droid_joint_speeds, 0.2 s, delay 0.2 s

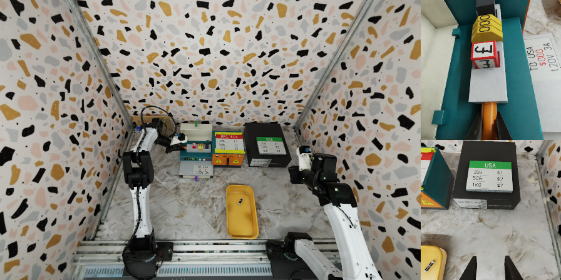R joints -4 53 60 -52 -3 -3, 269 -314 252, 71 0 -70, 0 -100 1, 30. L joints 2 138 122 -69 50 95, 486 194 109, 8 -77 -63, -99 2 -15, 14. Camera -100 59 905, 63 -2 -78, -1 -100 2

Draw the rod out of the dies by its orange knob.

[0.00, 0.00, 0.00, 0.00, 0.00, 0.00, 0.68, 0.13, -0.06, -0.03, -0.05, -0.14, 0.22, 0.90]
